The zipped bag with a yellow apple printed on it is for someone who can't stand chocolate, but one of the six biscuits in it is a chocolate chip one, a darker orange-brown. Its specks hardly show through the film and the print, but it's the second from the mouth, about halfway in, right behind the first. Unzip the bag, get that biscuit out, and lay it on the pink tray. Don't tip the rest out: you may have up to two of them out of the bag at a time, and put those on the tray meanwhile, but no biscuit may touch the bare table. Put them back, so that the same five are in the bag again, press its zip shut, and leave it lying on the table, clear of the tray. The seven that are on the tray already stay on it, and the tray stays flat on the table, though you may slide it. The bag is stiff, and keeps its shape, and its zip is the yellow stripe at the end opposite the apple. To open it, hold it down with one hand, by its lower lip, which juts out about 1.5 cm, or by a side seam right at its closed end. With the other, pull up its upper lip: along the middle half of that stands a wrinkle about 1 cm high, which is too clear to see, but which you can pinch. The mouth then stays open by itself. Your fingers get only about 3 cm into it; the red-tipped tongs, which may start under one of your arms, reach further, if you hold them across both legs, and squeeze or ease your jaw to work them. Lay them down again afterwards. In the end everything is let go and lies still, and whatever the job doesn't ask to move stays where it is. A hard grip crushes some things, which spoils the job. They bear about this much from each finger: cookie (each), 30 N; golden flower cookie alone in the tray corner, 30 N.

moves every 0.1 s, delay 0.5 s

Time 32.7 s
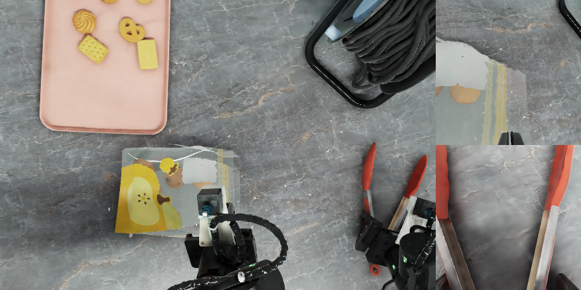C578 R625714233517582555596500471084 L543692242529568567591459503002

R499505496
R500505496
R500505495
R500504495
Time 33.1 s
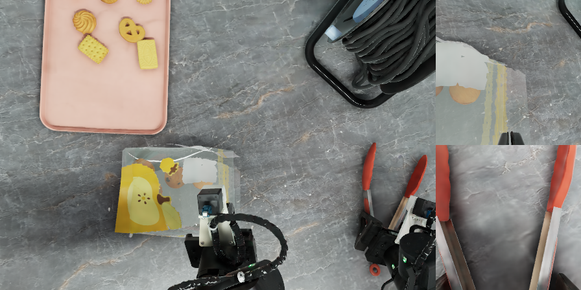C578 R625715232516582555596500471084 L543692242529568567591459502002

R500504495
R501504495
R501504495
R500504495
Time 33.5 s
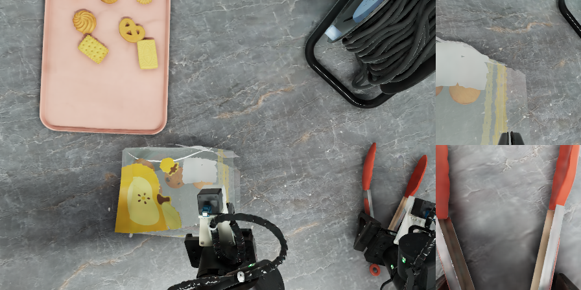C578 R625715233516581556596501472084 L543692242529568567591459502002

R500504495
R501504495
R500497495498500500495
R500490496498500500495
R500491497498500500494
R500490501499500500494
R500491504501500500494
R500490505502500500494
R500490506503500499494
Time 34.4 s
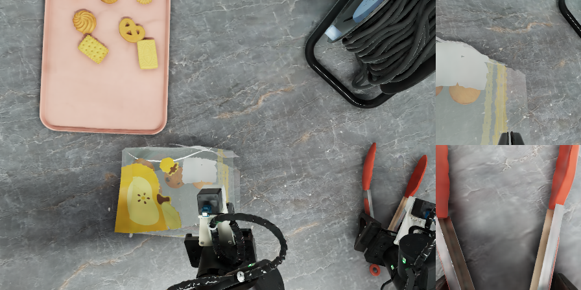C578 R625715232516582555596501472080 L543692242529568567591459502002

R500490507503500499494
R500491507503500499494
R500491508503501499494
R500491508504501499494
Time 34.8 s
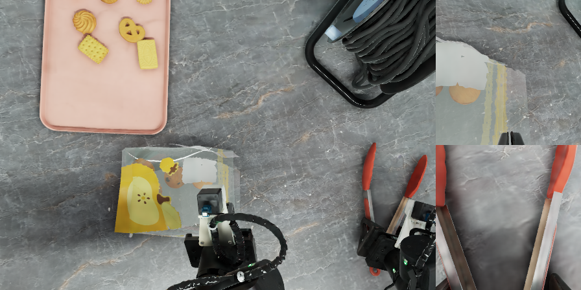C578 R625716230515584553596500472072 L543692242529568567591459502002

R500492509504501499494
R501493508505501499494
R501494508504501499494
R500494507504501500494
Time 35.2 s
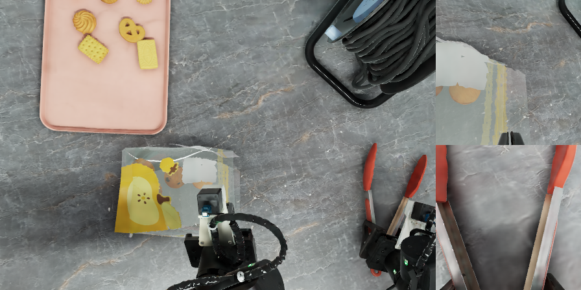C578 R625715229514585551596500473063 L543692242529568567591459502002

R499495507504500501494
R498496506503500501494
R498497504502500501495
R489498506507502499500
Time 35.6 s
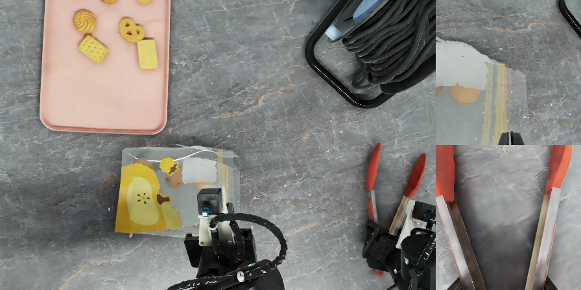C578 R625715230516584551596499472054 L543692242529568567591459502002

R480499508512503497500
R477501508517505496500
R484502506520510496500
R492503505522513495500
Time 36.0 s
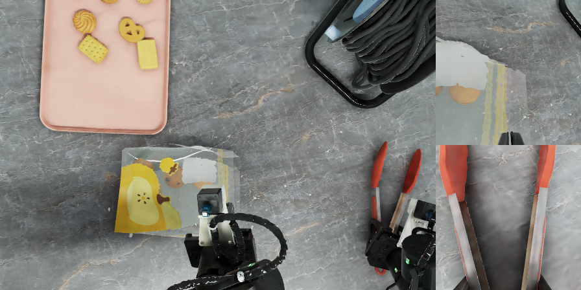C578 R625714231516583553596499472048 L543692242529568567591459503002

R495500505523513495500
R496498506524513495500
R496497505525512496500
R498485504519506499500
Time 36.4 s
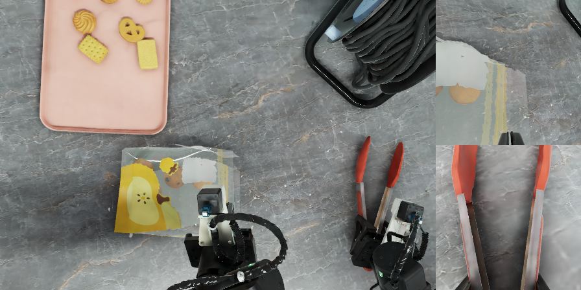C578 R615713233516575564597499477046 L543692242529568567591459503002

R500474504512501500500
R501465504507496501500
R502464502503493497500
R508480498499495491500
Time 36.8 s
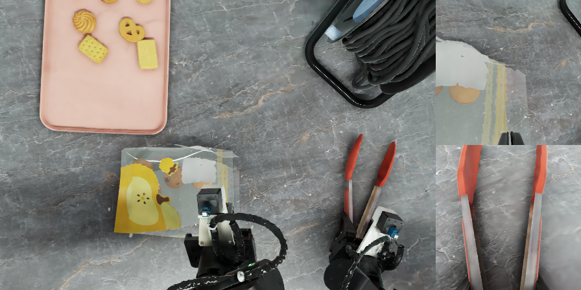C578 R610715235526560576595496470046 L543692242528569567591460503002

R511496496496497488500
R512507494494499488500
R512509495495499490500
R510506496496500493500
